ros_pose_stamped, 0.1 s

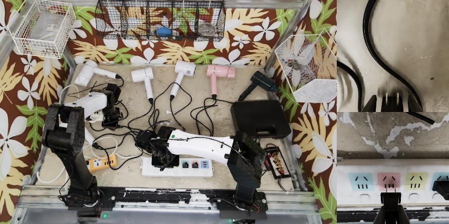R 124 1 79, -1 -2 -100, -1 -100 2, 16. L 329 265 19, 0 9 -100, 100 -1 -1, 41. Camera -119 -17 898, 52 2 -86, 2 -100 -1
right_pose: {position: {x: 0.1237, y: 0.0011, z: 0.0792}, orientation: {x: 1.000, y: -0.004, z: -0.005, w: 0.012}}
right_gripper: {position: 0.0156}
left_pose: {position: {x: 0.3288, y: 0.2653, z: 0.0188}, orientation: {x: -0.710, y: -0.703, z: -0.029, w: 0.032}}
left_gripper: {position: 0.0412}

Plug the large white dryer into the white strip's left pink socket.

right_pose: {position: {x: 0.1246, y: 0.0027, z: 0.0766}, orientation: {x: 1.000, y: -0.001, z: -0.004, w: 0.008}}
right_gripper: {position: 0.0000}
left_pose: {position: {x: 0.3290, y: 0.2651, z: 0.0189}, orientation: {x: -0.710, y: -0.703, z: -0.029, w: 0.032}}
left_gripper: {position: 0.0424}
